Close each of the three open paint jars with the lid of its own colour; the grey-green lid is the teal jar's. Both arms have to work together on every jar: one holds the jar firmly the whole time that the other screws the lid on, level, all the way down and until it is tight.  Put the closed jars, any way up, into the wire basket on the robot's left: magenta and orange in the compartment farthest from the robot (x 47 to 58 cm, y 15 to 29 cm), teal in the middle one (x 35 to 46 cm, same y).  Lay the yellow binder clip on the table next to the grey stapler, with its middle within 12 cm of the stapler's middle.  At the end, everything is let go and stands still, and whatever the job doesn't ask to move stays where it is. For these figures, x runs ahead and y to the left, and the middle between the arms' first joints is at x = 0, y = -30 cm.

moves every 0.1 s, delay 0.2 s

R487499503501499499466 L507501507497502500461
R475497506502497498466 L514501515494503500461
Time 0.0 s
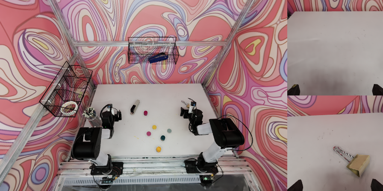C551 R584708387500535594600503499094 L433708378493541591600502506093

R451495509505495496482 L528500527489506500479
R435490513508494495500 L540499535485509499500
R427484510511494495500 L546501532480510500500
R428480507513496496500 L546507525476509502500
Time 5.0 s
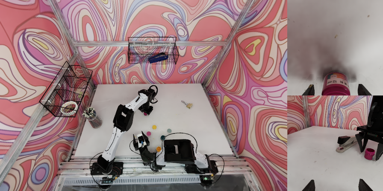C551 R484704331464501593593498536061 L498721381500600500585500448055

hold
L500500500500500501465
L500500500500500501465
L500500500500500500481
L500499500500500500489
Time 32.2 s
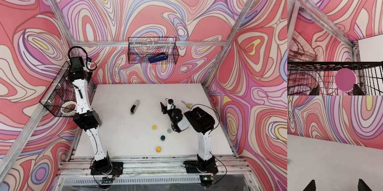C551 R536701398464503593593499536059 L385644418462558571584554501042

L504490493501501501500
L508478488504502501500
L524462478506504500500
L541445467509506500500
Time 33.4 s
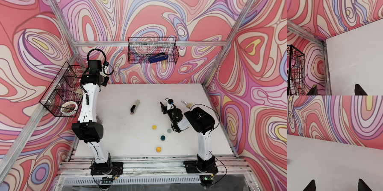C551 R536701398464503593593499536059 L427647403482569570591539485053

L575511478498500483500
L575513473496500483500
L573517468493500484500
L572519464491500484500
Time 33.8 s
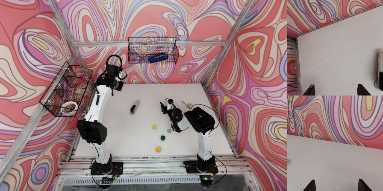C551 R536701398464503593593499536059 L452657399495576564595524478053

L570520459490499485500
L569522455489499486500
L566523450487499487500
L563523446486499488500
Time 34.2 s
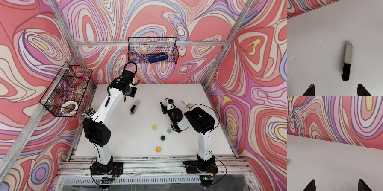C551 R536701398464503593593499536059 L475667388506584554596510474053

L559523442485498490500
L556525438484497492500
L551526434483496494500
L547529431483496496500
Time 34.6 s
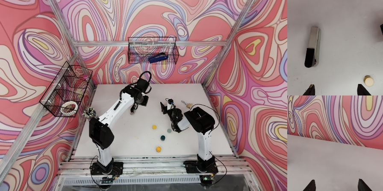C551 R536701398464503593593499536059 L496676372514591540596498470053

L540532428482495499500
L536533425482495501500
L530533423482494503500
L525534420483494505500
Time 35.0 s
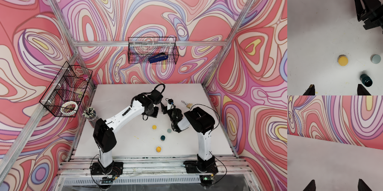C551 R536701398464503593593499536059 L511684350516596524595492471053

L517535418484493507500
L512535418485493509500
L505539424487492510500
L501542431489492511500
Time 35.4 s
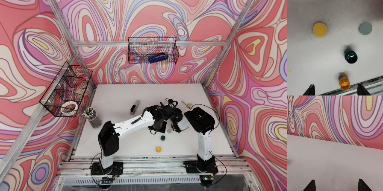C551 R536701398464503593593499536059 L520695326510599510596493473053

L498540455492492508500
L501535477496494504500
L502521493499495500500
L502510498500496499500
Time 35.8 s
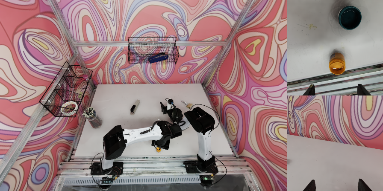C551 R536701398464503593593499536059 L521707308499600500597501477053

L501503498
L499501497
L498502497
L497502497
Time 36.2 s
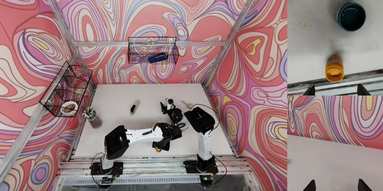C551 R536701398464503593593499536059 L522710309500600500598500480053

L497501497
L498500497
L499499498
L500498498
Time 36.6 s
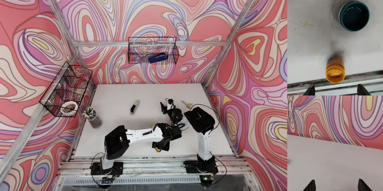C551 R536701398464503593593499536059 L521710308500600500598500481053

L500498499
L500498500
L500498500
L500498500
L500498500
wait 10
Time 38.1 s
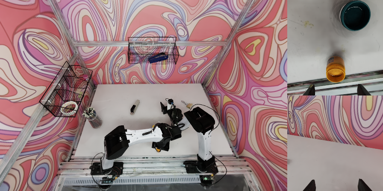C551 R536701398464503593593499536059 L521710308500600500598500481053

hold
L499508499
L499517498
L499526498500501500500
L502530499
L506526500
L508522500
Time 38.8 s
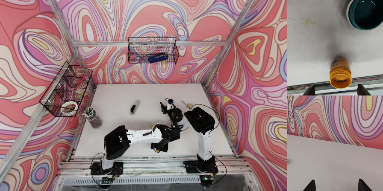C551 R536701398464503593593499536059 L519715307498600499598502481053

L508516500
L505514500
L503513500
L501513499
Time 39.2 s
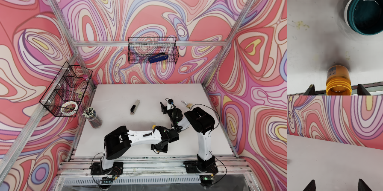C551 R536701398464503593593499536059 L521718308502600501598498481053

L500513499499501503500
L499513499499501503500
L499511499
L500505499
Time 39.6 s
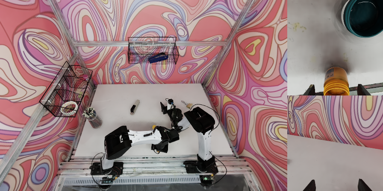C551 R536701398464503593593499536059 L521720308501600500598500481053

hold
hold
hold
hold
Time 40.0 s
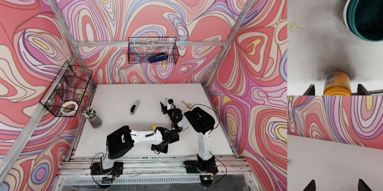C551 R536701398464503593593499536059 L521721308500600500598500480053

L501500500500500500467
L500500500500500500467
L501500500500500500481
L500500500500500500489
L500500500500500500489
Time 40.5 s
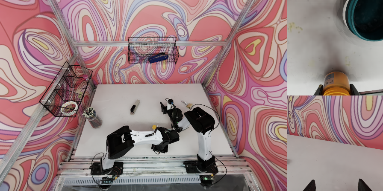C551 R536701398464503593593499536059 L521721308500600500598500480032

L500500500500500500489
L502486501
L503472501
L495452515499506500490
L485439527497512501490
L465444544495522502490
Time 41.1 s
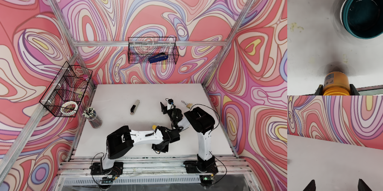C551 R536701398464503593593499536059 L522716308500600500598500478032

L450452558493529502490
R490500491 L437467559491536501490
R480501481499500500500 L435476555490541499490
R464502462497500500500 L433482548490545494490
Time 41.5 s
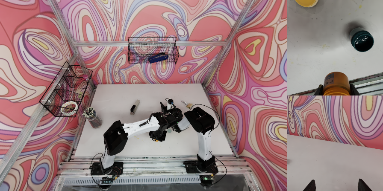C551 R536701398464503593593499536059 L512704327498600495592499461032

R453503445496500500500 L434483544490547490490
R455499434497502500500 L432484539491548486490
R463492432498505502500 L430484535492548483490
R472490433498508502500 L442485524495542483490
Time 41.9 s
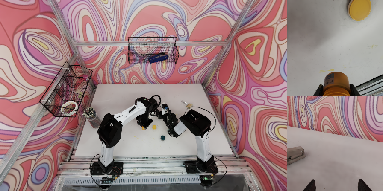C551 R520705382458508590591497542059 L489702344499599484572489431032

R477490434498509502500 L454486516496537484490
R477491435499509501500 L485492498498527488490
R477492435499510500500 L509496487499518492490
R473492439499510500500 L522500481499510494490
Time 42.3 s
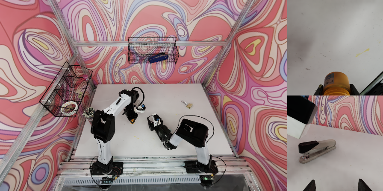C551 R505703358456509590590498544059 L471701352505598479544478413032

R468487443500510501500 L524502479499505496490
R463490463503510503500 L516498487501501496490
R461500479505510503500 L508494494502498496490
R474514498505509500500 L503490499502497496490
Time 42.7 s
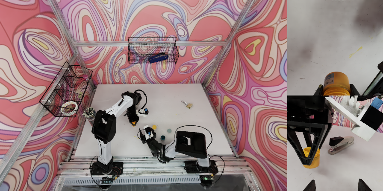C551 R489698336457506590590499544059 L477704346504597475533475409032

R487518508504507498500 L502489499502497496490
R499506508503505499500 L502489499502497496490
R501496505502504502500 L501489499502497496490
R503494504501503502500 L501491499502497497490
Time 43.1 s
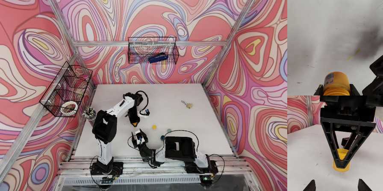C551 R480704335461503592592496539059 L478704346505597475533475409032

R504497504501503501500 L500495499
R504498504
R504498504 L498502500
R503499503 L499502501
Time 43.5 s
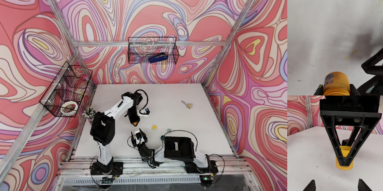C551 R480703335462502592592497538059 L479701346508597477534476409032

R502500502
hold
hold
hold
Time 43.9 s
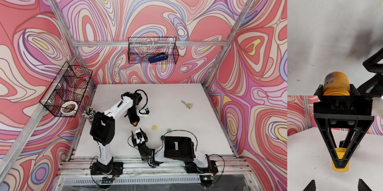C551 R481703336464501593593497536059 L478701346509597477535476409032

R499501505
R499501511
R497501518
R494502523
R490502521
R488503518499496499500
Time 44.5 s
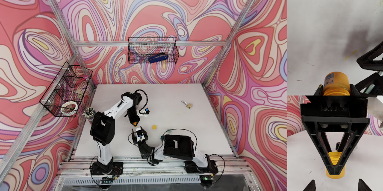C551 R482702342467500594594498533059 L478701346509597477535476409032

R489504511499496498500
R490505506499495497500
R492507502499496497500
R494507499499496497500
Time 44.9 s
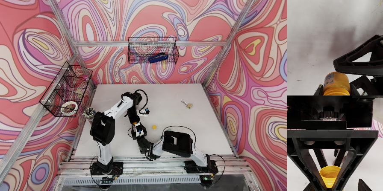C551 R480701348467500594594500533059 L478701346509597477535476409032

R495506498499497497500
R496505498499497497500
R496505498499497497500
R496505498499497497500
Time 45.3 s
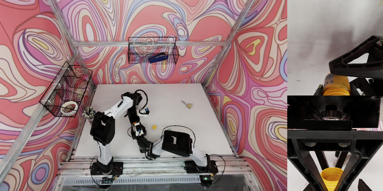C551 R480702348466500594594499534059 L478702346508597477535476410032

R497504498499497498500
R498503499
hold
hold
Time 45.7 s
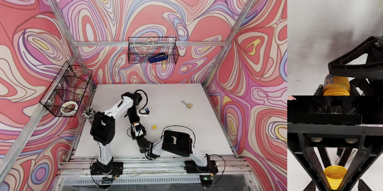C551 R479703348464501593593497536059 L478702346508597477535476410032

hold
hold
hold
R501500500500501500460
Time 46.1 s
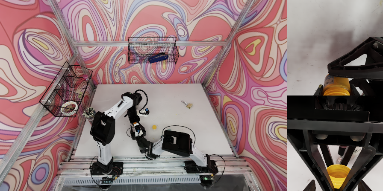C551 R478703347463502593593497537059 L478702346508597477535476410032

R501500500500501500460
R501500500500501500460
R501500500500500500468
R500500500500500500468
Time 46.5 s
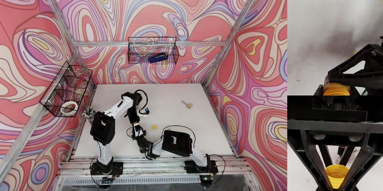C551 R478703348464502593593497536033 L478702346508597477535476410032

R500500500500500500468
R501500500 L500499500500500500523
L500499500500500500523
L500500500500500500517
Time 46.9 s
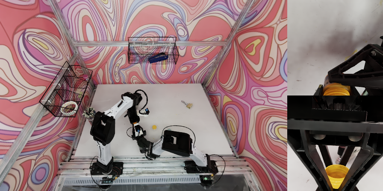C551 R478703348464502593593497536033 L478702346508597477535476410037

hold
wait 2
L499489503
L498477506
L513472510503496503500
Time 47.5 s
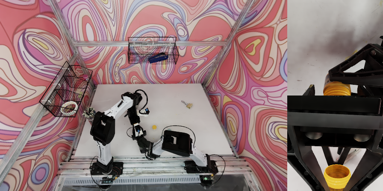C551 R479703348464502593593497536033 L478701346508597477535476409053

L524473510504491506500
L542493505506485509500
L556510499507481510500
L561524494509477509500
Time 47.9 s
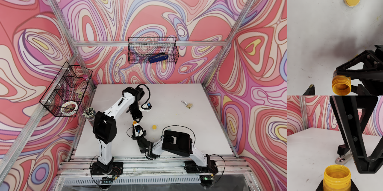C551 R479703348464502593593497536033 L487692353509599486539484410053

L564527499512474506500
L557533504513475503500
L551538507513477501500
L531536510510482500500
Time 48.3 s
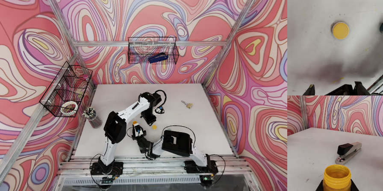C551 R479703348464502593593497536033 L508701347502600492554492416053

L515533511507487501500
L503522511504492501500
L500512509503495501500
L498507506503497501500
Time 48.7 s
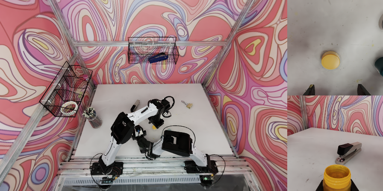C551 R479703348464502593593497536033 L516710348502600498564497423053

L497505505502498501500
L496505504502498502500
L495505503502498502500
L495505502
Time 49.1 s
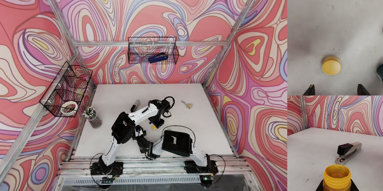C551 R479703348464502593593497536033 L517711349503600499565498424053

L496503502
L498500502
L500498502
L500498501
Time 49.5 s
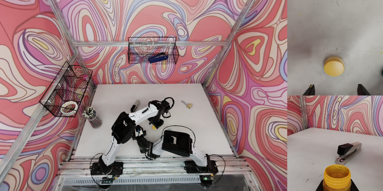C551 R479703348464502593593497536033 L516713349501600501566500425053

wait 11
L501507501
L500515502499500500500
L500525502
L499533500498500502500
L499533498497500503500
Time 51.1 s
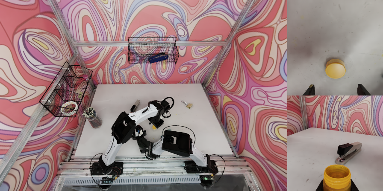C551 R479703348464502593593497536033 L516714350502600502567500426053

L499530497497501503500
L499521498498501502500
L499515497
L499512497
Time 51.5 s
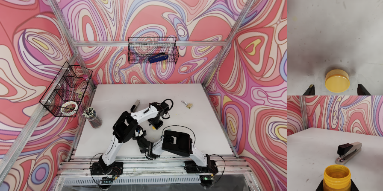C551 R479703348464502593593497536033 L516720351501600501567500426053

L498511497498501502500
L498511496497501502500
L497511496497501502500
L497510496497501502500
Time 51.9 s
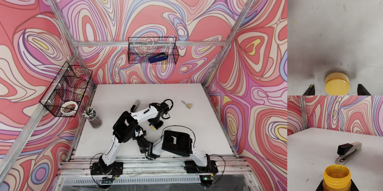C551 R479703348464502593593497536033 L516721351501600501567500426053

L498507497
L499503498
hold
hold
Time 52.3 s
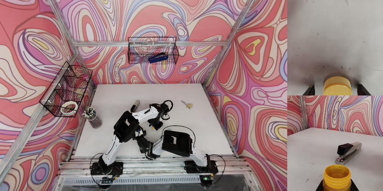C551 R479703348464502593593497536033 L516723350499600499567500426053

hold
L500499500500500500469
L500499500500500500469
L500500500500500500482
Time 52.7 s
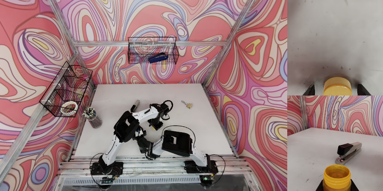C551 R479703348464502593593497536033 L516723350499600499566500425040

L500500500500500500489
L500499500500500500489
L500500500500499500489
L502487502500493500490
L505474504500486500490
L504448505500471500490
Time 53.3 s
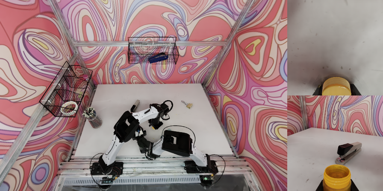C551 R479703348464502593593497536033 L516723350499600499567500425034

L501429506500458500490
L485426501497446501490
L470432495494438502490
L455448490490434503490
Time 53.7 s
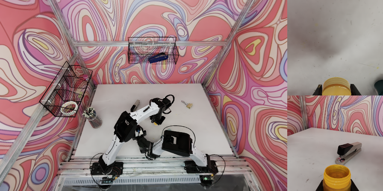C551 R479703348464502593593497536033 L519705355504600503586498449034

L450451489490432502490
L449454490492432500490
L450458491493432499490
L449469488492432500490
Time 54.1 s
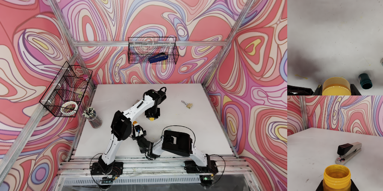C551 R479703348464502593593497536033 L506694355502600495599499511034

L451479487490433501490
L455487485489433502490
L459490485490434502490
L466496484490435504490
